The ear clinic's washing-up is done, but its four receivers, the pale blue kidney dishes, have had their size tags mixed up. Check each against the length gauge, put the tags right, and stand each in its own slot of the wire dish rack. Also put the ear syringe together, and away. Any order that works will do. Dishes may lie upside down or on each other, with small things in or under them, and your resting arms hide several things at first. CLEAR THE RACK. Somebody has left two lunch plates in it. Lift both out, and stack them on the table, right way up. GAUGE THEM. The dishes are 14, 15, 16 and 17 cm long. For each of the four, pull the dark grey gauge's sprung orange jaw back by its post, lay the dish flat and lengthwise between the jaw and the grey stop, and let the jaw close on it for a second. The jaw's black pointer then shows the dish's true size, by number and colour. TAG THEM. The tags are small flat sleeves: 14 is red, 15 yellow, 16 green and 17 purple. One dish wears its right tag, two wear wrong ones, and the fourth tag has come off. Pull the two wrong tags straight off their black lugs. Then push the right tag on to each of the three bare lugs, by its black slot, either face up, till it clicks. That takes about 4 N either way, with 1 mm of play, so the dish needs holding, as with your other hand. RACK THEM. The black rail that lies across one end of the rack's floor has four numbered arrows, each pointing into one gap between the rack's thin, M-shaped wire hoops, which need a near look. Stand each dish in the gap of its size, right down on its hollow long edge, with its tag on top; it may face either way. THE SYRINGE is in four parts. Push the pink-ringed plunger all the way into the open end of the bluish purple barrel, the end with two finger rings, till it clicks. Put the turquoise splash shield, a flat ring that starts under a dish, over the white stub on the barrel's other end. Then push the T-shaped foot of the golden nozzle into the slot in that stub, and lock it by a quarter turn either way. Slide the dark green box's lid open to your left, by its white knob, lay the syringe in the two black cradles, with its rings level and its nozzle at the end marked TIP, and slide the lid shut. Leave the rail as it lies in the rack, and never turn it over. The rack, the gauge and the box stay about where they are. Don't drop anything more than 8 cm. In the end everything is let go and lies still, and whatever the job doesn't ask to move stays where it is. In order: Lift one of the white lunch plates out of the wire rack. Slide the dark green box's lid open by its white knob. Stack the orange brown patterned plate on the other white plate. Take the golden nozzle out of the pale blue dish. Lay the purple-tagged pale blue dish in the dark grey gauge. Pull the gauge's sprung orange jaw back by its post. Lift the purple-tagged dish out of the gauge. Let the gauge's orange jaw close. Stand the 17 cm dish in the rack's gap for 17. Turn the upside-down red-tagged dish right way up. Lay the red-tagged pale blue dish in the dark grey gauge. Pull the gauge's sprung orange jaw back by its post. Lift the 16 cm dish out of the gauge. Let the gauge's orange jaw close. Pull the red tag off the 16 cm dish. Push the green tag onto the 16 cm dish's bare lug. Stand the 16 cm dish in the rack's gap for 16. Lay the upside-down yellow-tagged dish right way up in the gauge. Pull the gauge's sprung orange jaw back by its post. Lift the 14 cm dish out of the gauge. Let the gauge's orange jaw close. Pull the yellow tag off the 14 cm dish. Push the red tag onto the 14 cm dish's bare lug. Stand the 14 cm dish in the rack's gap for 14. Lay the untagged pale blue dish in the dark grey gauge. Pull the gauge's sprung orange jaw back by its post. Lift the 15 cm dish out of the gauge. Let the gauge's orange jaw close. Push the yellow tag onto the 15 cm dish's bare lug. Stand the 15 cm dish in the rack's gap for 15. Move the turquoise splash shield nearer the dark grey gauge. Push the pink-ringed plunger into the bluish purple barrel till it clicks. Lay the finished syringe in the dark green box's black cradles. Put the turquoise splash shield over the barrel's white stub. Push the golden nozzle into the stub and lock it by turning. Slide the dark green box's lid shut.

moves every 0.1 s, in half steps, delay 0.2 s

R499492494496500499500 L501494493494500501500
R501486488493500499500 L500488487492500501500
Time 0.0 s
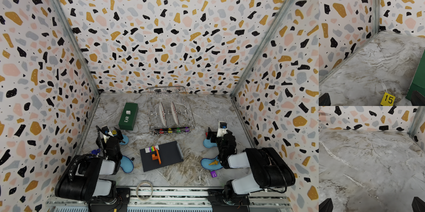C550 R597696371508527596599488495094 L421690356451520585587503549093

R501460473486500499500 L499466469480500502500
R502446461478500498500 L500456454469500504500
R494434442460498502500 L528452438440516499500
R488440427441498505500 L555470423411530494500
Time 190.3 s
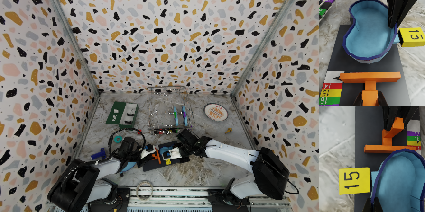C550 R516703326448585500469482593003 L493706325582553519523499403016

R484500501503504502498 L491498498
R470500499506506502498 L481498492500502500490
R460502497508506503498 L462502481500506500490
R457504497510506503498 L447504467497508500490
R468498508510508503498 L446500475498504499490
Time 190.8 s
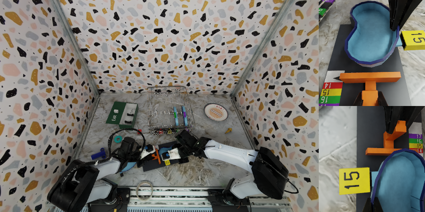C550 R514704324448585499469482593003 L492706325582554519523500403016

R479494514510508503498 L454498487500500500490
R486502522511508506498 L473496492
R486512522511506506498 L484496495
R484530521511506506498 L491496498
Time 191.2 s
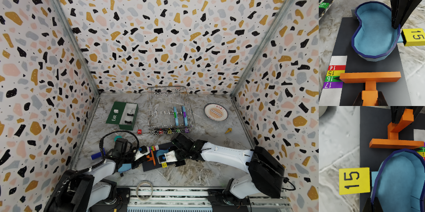C550 R511705322448585500469481593003 L485706323582554519523500403016

R488544519511504506498 L492496497
R499552507506504502498 L494496498
R506548502504504498498 L494496498
R505528504 L496496499
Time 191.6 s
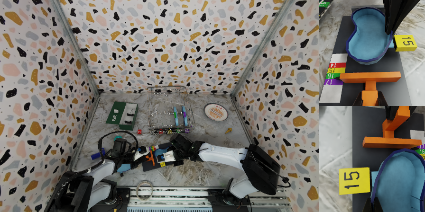C550 R509709324446584502471479593003 L484706323582554520523501403016

R501514506506504499498
R501508506507502501498
R502508504
R504508505
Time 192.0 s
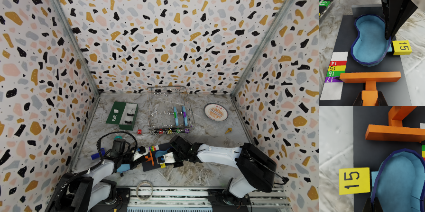C550 R509713324447585502471479593003 L483706322582554520523501403016

R505510504
R506508502503502500522
R503506502503502500522
R502504501501502498516
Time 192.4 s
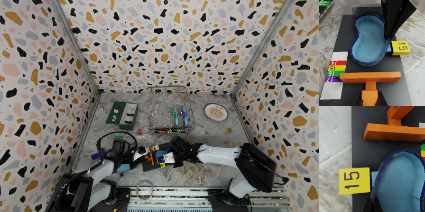C550 R509713324447584504471478593006 L483706322582554520523501403016

hold
hold
hold
R505490496
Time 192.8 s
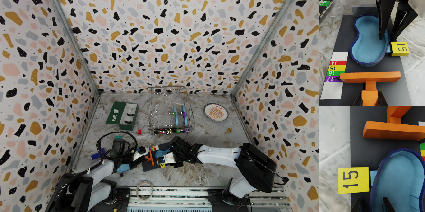C550 R509714325447584505472476593024 L483706322582554520523501403016

R506478495497500498500
R511462493494500495500
R511442493494500495500
R506438502488498496519 L512496507
R505446506481496498519 L525494514501498496490
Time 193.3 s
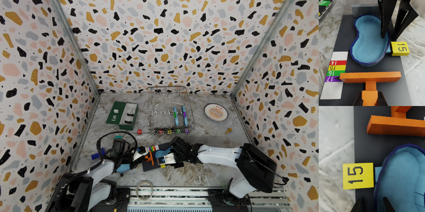C550 R511713324449586504471479594024 L483706322582554520523501403016

R507466508475492496527 L534492521502494497490
R510484510471490495518 L538488527504492495490
R509496507469490494527 L534492519501496496490
R509496507471490495518 L529496508500498497490
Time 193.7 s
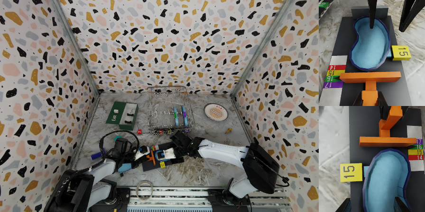C550 R510706326450586499472485595055 L486706323582554519522501403016

R505490514477492497522 L521496506500498497515
R501486521483496499514 L512496504500498497515
R500486513487496500507 L508498503501500496512
R502488501490496503500 L503504500
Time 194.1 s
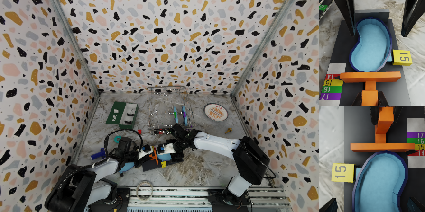C550 R511707330453587489470496595086 L489706325582554519523499403023

R503490492490494503500 L502506497
R502488491493496502500 L502506497507502501500
R502490494493496502500 L502506497506502502500
R501490496493496502500 L499510494
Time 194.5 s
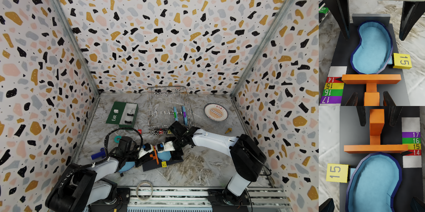C550 R511707332453587487470498595090 L490705325583553519523498403029

R500490497 L496512492
R500492497 L495514494
R501498496 L495512496
L496508499
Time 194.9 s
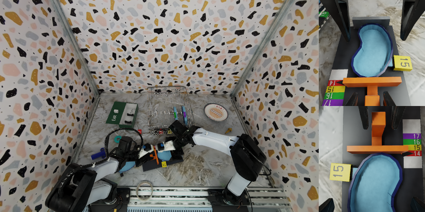C550 R511706331452586484469500595090 L491705325583552519523500403029

L497504500
hold
hold
hold
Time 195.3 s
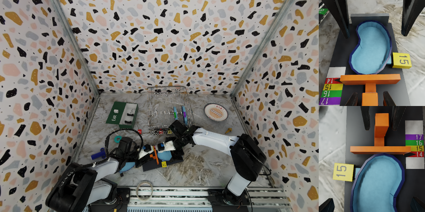C550 R511706330452586483468501595090 L490706325583553519523500403029

hold
hold
hold
hold
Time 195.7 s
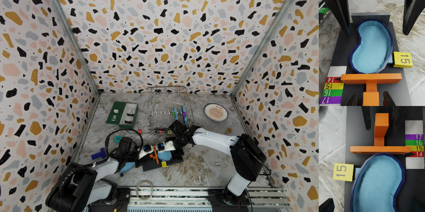C550 R511706331452586483468501595090 L490706325582553520523500403029

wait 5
R494508508502510501500
R487518513503520502500
R488534516503522502500
R491550511503522502500
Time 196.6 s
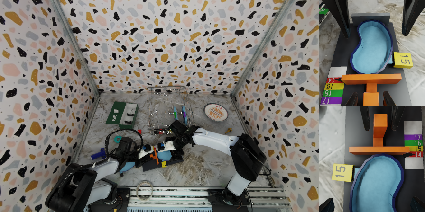C550 R510706331451586484470501595090 L490706325582553520523501403029

R504554498500512497500
R511550489499504494500
R510532490
R506522492
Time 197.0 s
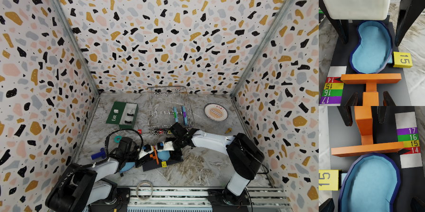C550 R510711333449585488478500598090 L490706325582553520523500403029

R505514494
R505514494
R506514492
R506514492
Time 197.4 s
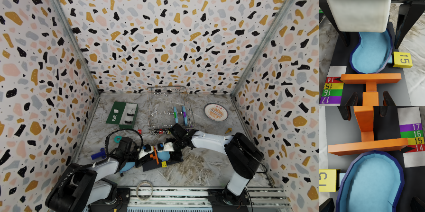C550 R510713333449585488478501598090 L490706325582553519523500403029

R506512492
R505508494
R502504497500500500465 L500500500500500500478
R501502498500500500465 L500500500500500500478
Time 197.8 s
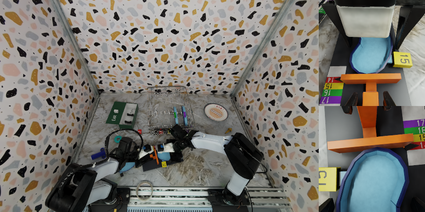C550 R511715332451586488478501598090 L490706325582553519523500403029

R500498500500500500481 L500500500500500500490
R501500498498502499488 L500500500500500500493
R501500498498502499488 L500500500500500500493
R501500498498502499488 L500500500500500500493
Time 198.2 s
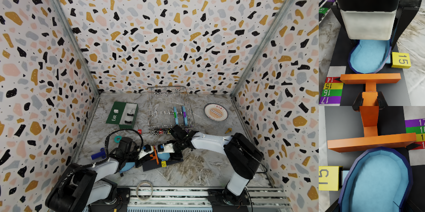C550 R511715332451586489478500597069 L490706325582553519523500403016

L492500497
L488502493
L481502492
L478500493
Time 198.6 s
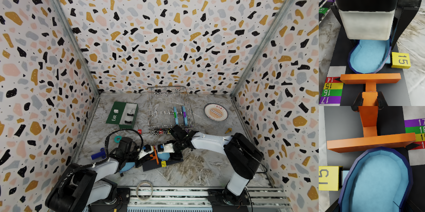C550 R511715332451586489478500598069 L490706325582553520523501403016

R501484496 L482500494
R499470492497500498490 L489500494
R515440487494494495490 L495500496
R529412485491488495490 L497500498
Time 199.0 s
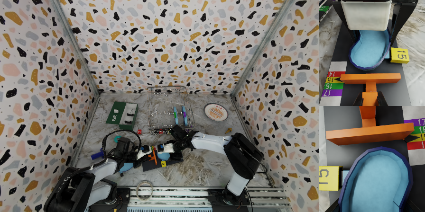C550 R511715332451586489478500598069 L488706324582554520523501403016

R543416493493478502490 L497500498
R551432499497472508490 L497500498
R544458509498492503490 L509498505500498497490
R521466512498512499490 L521496512
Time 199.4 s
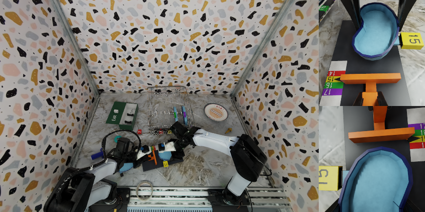C550 R513708330454587483475505597069 L487706324582554520523501403016

R512456520498556486490 L534498511
R519446530496594472490 L541498512498498499490
R529440535499620466490 L531498509498498499515
R536436538501634466490 L519500508498498499515
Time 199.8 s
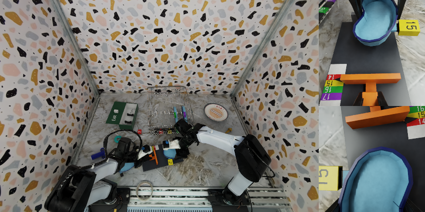C550 R522706331459590484487511598069 L490706324582553520523501403016

R540438536508638473490 L511500506498498499512
R540438536515638481490 L507496511
R536434535523634493490 L507494511
R533430539532632502490 L506492512
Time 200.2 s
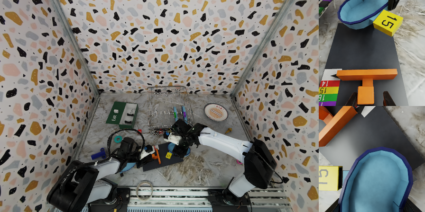C550 R529700334475597505547508588069 L492707324582554518522499402029

R529426541537628511490 L506494512
R527426541542624518490 L504494511
R511436531535584517490 L494488501502500501500
R498444522526546515490 L483480492498502503500
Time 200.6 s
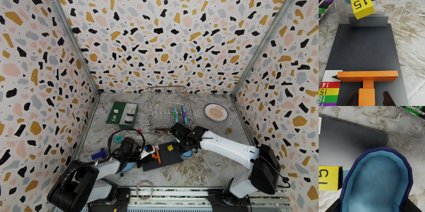C550 R535695335490596526589496546069 L492707324583553519523499403029

R494454518519520512490 L478452486490506503500
R494458518515510509490 L478428483482510501500
R492460519514506508490 L517410511478514496506
R492460519515502507490 L557408531473518492506
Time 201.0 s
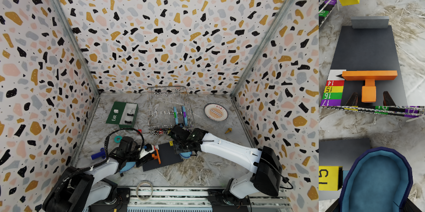C550 R536692335496593535597496522069 L491702325582554520523500403029

R492460519515502507490 L580416547475518490506
R491462518515500507490 L585416553479516488500
R492466517512500507490 L563430539489512489500
R494478511509500505490 L543448526495510491500
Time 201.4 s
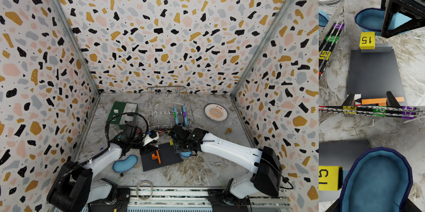C550 R536690336496593537598496520069 L500687335585552512517494402037

R497490508 L519476502492508494500
R496500505 L509490492492508497500
R496502502 L503494487491508498500
R496502502 L503492487494506498500
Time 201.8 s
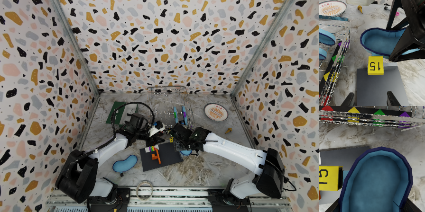C550 R536687337494591541598497519069 L506679341587549510515494401037

R496502502 L503490490494506498500
L503490490495506496500
L503490490497506498500
L501494493
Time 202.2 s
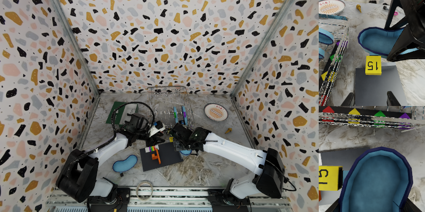C550 R536687337494591542598498519069 L507679341587549508514492401037

L501498496
hold
hold
hold
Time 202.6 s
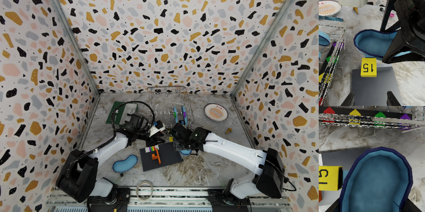C550 R535687338494590542598498519069 L507679340587548505512489401037

hold
L514506505
L525512510500502500500
L545520517
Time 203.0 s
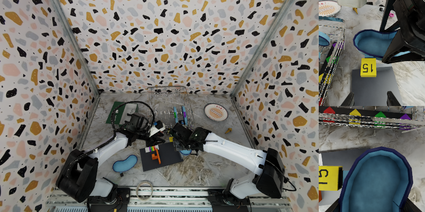C550 R535687338494590542598498520069 L507679340587548505511490401037

L556522526503502500500
L551522522
L542520518503496500500
L522510517504494501500
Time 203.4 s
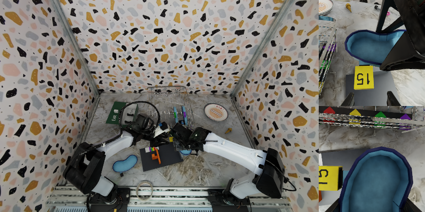C550 R535687338494590542598498520069 L513682339587549499507487401037

R493498499 L513504515504494501500
R487496500499498507490 L508500516506492499500
R486496502501498508490 L508500516506492499500
R486496502499498507490 L506500515507494501500
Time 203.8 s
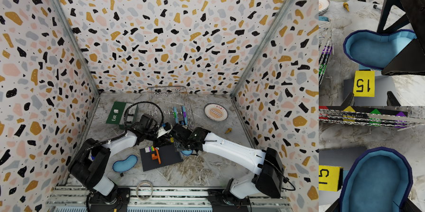C550 R537687337497591542598494519069 L517685339587549498505486401037

R487496500499498507490 L506502515507494501500
R487496500499498507490 L506502512506496499500
R487496500499498507490 L504502511506496499500
R486496499499498507490 L501502508504496501477
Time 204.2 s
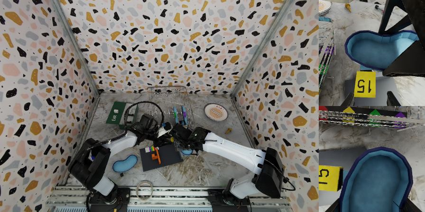C550 R538687338497591542598494519069 L517684340587549499507487401037

R485496496501496506490 L501502506503498500477
R487496497501496506490 L501500498501502498487
R485496496501496506490
R485496496501496506490
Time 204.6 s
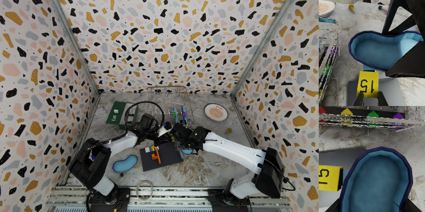C550 R538687338498591542598494517069 L518684342587549502509489401016

R485496496501496506490
R485496496501496506490 L485506496498498506500
R485496496501496506490 L471510492495496514500
R485496496501496506490 L456512491492494519500
R485496496501496506490 L441516487489490527500
R492496501 L439514491491490528500
R500496503 L441516495491488528500
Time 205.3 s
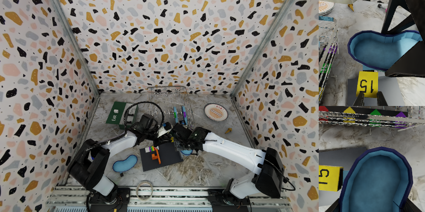C550 R537687338496591542598496519069 L516684341586551502509489401016

R510498503 L441518495491488528500
R519500502501502493490 L441520495489486527500
R523500500499504492490 L435520495488486529500
R528502499499506489490 L431520494487484530500
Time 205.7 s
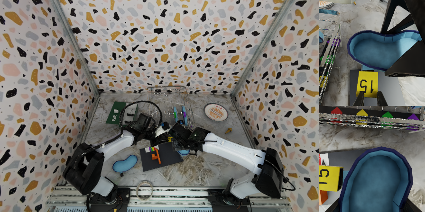C550 R533687338490590542598501521069 L512683340583556503511489401016

R532504497499506489490 L434512500490484525500
R534504496497506488490 L440498502494486521500
R531508499497506488490 L458486495496492512500
R526512500497506488490 L469484491497496508500
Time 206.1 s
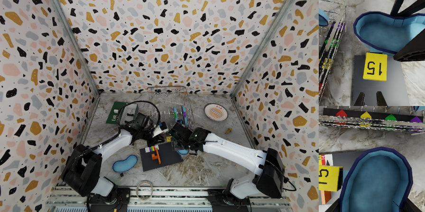C550 R532686338487590542597503522069 L506686341576565507519488403015

R519510502500504490490 L476488489495498506500
R512508504501504493490 L477490487495498506500
R506506505 L479490488494498505500
R502506504 L479488488495498504500
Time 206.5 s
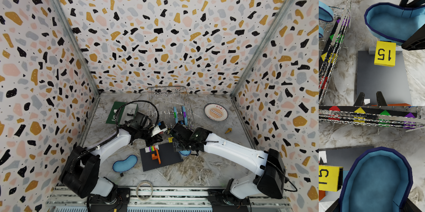C550 R534686337491591541598499522069 L504685342574567509521490403015

R500508503 L483490489
R499506502 L487496487
R499504502 L494502488493500502500
L496506492
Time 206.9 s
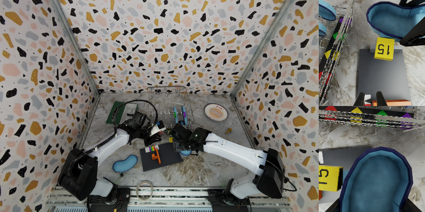C550 R535686337493591542598498521069 L502683342573567510522490403015

L498502496
hold
hold
hold
